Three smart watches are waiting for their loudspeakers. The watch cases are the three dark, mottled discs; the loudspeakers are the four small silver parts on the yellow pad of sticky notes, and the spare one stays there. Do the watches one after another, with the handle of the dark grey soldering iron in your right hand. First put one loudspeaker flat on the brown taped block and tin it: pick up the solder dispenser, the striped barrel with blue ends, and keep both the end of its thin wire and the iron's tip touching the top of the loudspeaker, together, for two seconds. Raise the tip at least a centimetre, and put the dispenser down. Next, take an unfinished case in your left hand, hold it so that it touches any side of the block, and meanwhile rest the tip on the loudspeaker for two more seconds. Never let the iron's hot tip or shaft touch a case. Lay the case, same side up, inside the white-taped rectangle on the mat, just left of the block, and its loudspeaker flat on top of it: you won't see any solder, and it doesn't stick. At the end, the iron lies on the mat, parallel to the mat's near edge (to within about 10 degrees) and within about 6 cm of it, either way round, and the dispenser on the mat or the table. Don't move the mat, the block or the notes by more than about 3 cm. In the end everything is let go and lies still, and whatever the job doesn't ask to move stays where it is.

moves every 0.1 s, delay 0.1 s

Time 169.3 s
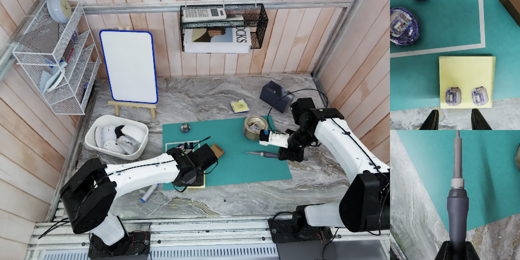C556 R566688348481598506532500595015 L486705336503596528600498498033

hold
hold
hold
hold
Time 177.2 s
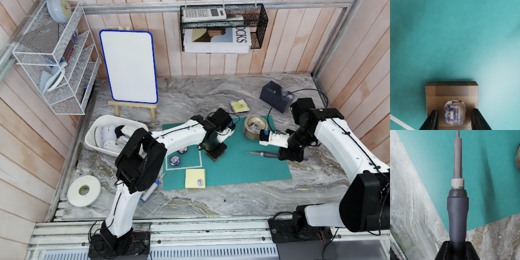C556 R566688348481598506532500595015 L512711367521596519566500425033

L501492498
L501484498
L494472493500500500500
L485464487500499500500
L464468474501497498500
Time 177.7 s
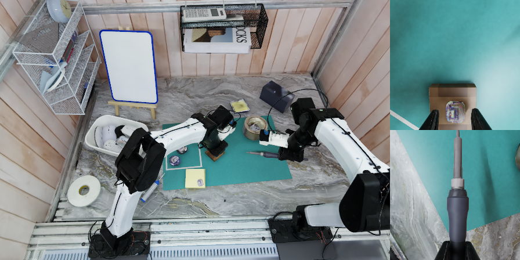C556 R566688348481598506532500595015 L512708368522596519567500425033

L448471464504495496500
L431481456506493494500
L430487459509492492500
L431490461511491490500
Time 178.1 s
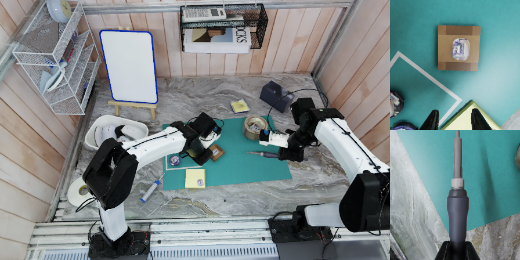C556 R566688348481598506532500595015 L495702354522595521570499429033

L433490462512491490500
L434491463513492490500
L433492462512492490500
L436496462511494492500
